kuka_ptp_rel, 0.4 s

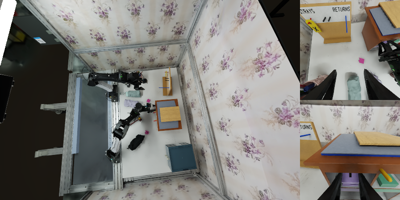R joints 54 135 77 49 55 7, 430 70 121, 100 -2 -7, -2 -100 1, 33. L joints -3 68 58 -36 5 5, 335 271 221, 69 -13 -71, -18 -98 1, 60. Camera 352 -168 1279, 3 27 -96, 99 -11 0

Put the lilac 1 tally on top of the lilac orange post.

R: PTP_REL {A1 -0.58, A2 -4.00, A3 4.04, A4 -21.27, A5 -2.74, A6 10.78}
R: GRIP(21.5)
L: GRIP(60.9)
